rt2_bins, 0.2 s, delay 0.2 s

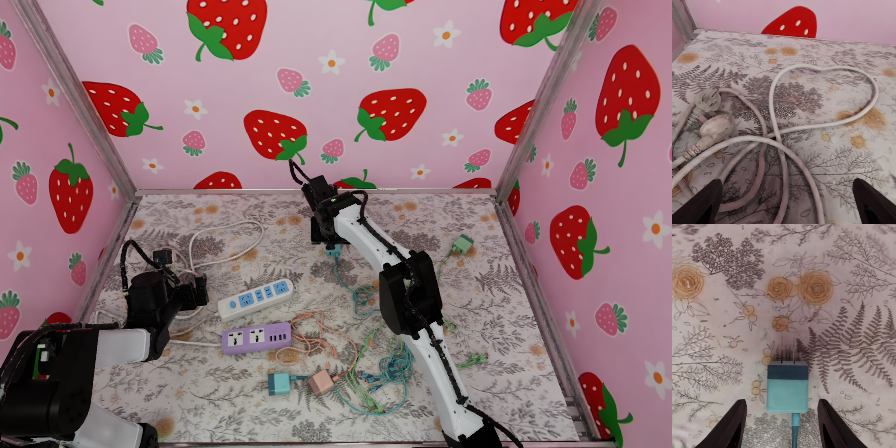R 524 -46 69, 45 0 -89, 0 -100 0, 54. L 386 314 72, 88 3 -48, 6 -100 6, 95. Camera -126 -54 887, 65 0 -76, -1 -100 0

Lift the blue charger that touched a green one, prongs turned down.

0 131 128 122 128 128 128 108 128 128 128 128 128 128 0
